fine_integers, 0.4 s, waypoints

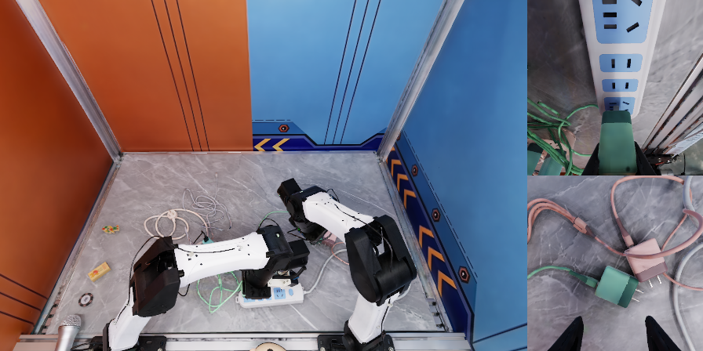R 322 -215 76, 22 -28 -93, -77 -64 1, 57. L 139 -19 84, -2 28 -96, -100 -8 0, 25. Camera -124 -61 875, 65 0 -76, 0 -100 0
32220,-21464,7572,26604,-12451,4895,5694,13907,-1908,8444,-21551,19813,3107,2534

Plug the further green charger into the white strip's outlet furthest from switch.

32276,-21468,7547,26620,-12481,4890,5742,14296,-1896,8240,-21646,19761,2989,1390
